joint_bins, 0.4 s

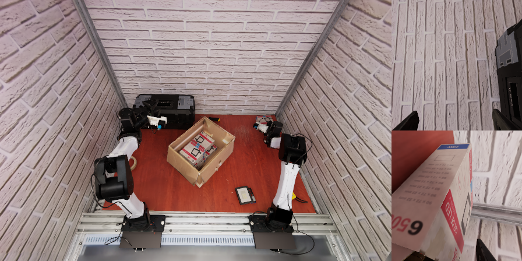R joints -14 142 85 38 3 -89, 621 -475 42, 90 -29 -32, 30 -10 95, 35. L joints 9 95 63 34 44 92, 491 262 324, 82 -58 4, 7 3 -100, 77. Camera -128 71 893, 63 -1 -78, 0 -100 2

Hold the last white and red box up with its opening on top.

128 128 128 128 128 128 33 128 128 128 128 128 128 214
